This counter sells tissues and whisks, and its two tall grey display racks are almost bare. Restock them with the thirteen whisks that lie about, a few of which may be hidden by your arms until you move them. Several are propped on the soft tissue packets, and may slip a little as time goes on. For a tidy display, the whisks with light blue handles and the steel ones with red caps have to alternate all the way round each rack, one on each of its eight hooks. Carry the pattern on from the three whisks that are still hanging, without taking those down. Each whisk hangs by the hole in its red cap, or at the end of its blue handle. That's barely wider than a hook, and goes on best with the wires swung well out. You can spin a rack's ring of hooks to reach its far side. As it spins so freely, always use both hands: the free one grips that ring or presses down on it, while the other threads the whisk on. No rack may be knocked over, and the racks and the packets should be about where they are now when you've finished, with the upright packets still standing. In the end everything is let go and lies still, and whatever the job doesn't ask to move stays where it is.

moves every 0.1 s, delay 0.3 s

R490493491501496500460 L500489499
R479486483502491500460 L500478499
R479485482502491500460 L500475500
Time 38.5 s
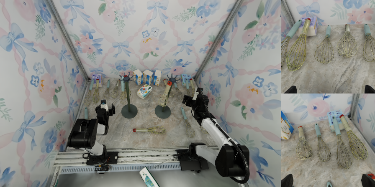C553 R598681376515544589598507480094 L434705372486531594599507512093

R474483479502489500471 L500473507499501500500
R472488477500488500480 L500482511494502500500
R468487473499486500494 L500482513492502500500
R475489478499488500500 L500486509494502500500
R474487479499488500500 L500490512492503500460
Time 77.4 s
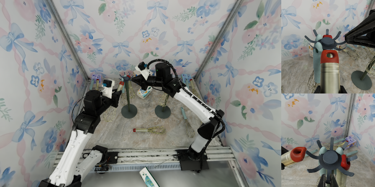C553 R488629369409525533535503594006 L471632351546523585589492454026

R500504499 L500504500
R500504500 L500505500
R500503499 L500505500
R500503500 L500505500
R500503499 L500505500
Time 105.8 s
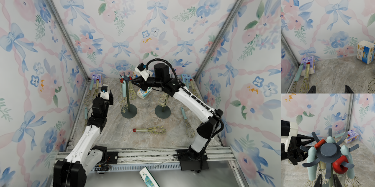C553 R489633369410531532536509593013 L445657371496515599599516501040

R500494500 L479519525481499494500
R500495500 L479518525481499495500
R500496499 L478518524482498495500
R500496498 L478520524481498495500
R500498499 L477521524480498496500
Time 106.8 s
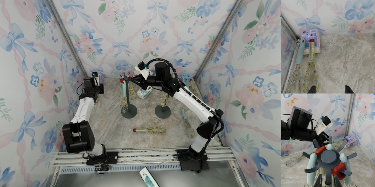C553 R488630369409527533535504594013 L425671394494555583600506503040

R497502496 L476526519478497497500
R496502495500499499500 L476526517478497497500
R496503495 L478531516478497497500
R494502493 L480535514479498497500
R494502492499498499500 L482538514480498497500
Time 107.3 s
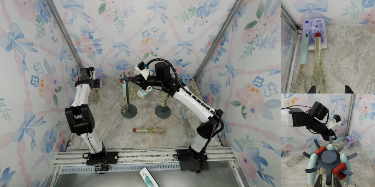C553 R488630369409527532534504594013 L414677406494572569600503506040

R495502494 L487533506483498498500
R494502494499499499505 L491534504486498498500
R494503494499499499505 L494533502489499499500
R494505494 L494530507492499499500
R494506495499499499500 L494530507493499500500
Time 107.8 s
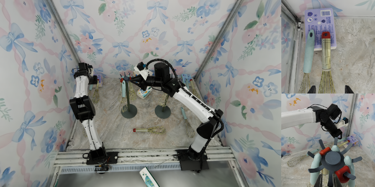C553 R487630368409527531533504594013 L404687419495583555600501508040

R495506496 L494525505494499500500
R496506497 L495520503495499500500
R496506498 L496516502496499500500
R497506498 L496514502497499500500
R497506498 L497514501497499500500
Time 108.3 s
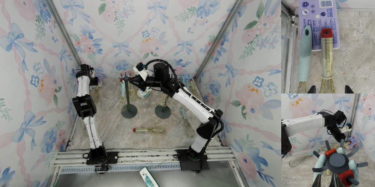C553 R486629366408526530532504595017 L402697422496587549600499508040

R497506498 L497514502497499501500
R497506499 L497514503
R498506500 L496513504
R499506501 L497511503
R500506502 L497508502
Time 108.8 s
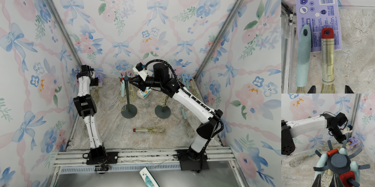C553 R485629366408526530532504595017 L402701424497588548600499508040

R500504502 L497506501
L497505501
L497505501
L497505500
L498506499
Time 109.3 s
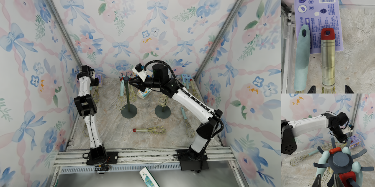C553 R485630365408527529532504595017 L401703425497588548600499508040

L499505497
L499503497
L500501498
L501501498
hold
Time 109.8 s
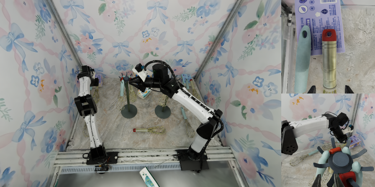C553 R485630365408527529532504595018 L401704426496588548600500508040

hold
hold
R503492497501500501500 L501503502504500499500
R507484493503500503500 L501505505509500500500
R510476490504500504500 L499504508515500501500
R513468487505500505500 L497485517525500502500
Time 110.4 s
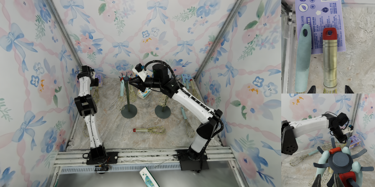C553 R485630365408527529532504595018 L401705425496588547600500509040

R512470487505500504500 L493468529530500503500
R511475489504500504500 L492462536531500503500
R510483498503501503508 L492465536526500503500
R511489505502502502508 L496473527519500502500
R511491509501503501505 L497476520514500501500
